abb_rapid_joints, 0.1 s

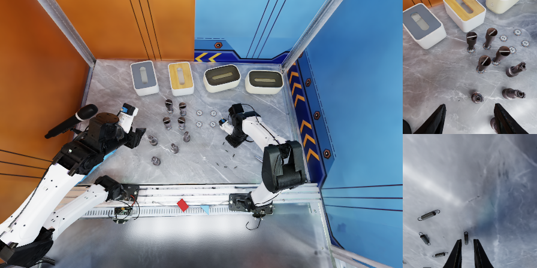R joints 18 106 66 -55 3 -28, 284 -225 25, -6 -7 -100, 72 -70 1, 16. L joints -24 50 51 -46 -3 -3, 242 205 214, 66 -24 -71, -34 -94 0, 59. Camera 15 -35 849, 34 -2 -94, 9 -99 5
T_ROB_R: MoveAbsJ [18.2,105.9,65.7,-55.2,2.6,-27.9], vmax, fine, tool0;
T_ROB_R: g_MoveTo 15.8;
T_ROB_L: MoveAbsJ [-24.1,49.9,50.6,-46.3,-2.8,-3.3], vmax, fine, tool0;
T_ROB_L: g_MoveTo 59.1;

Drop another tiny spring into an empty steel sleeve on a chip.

T_ROB_R: MoveAbsJ [18.2,106.8,63.9,-53.0,2.6,-27.9], vmax, fine, tool0;
T_ROB_R: g_MoveTo 16.0;
T_ROB_L: g_MoveTo 60.1;
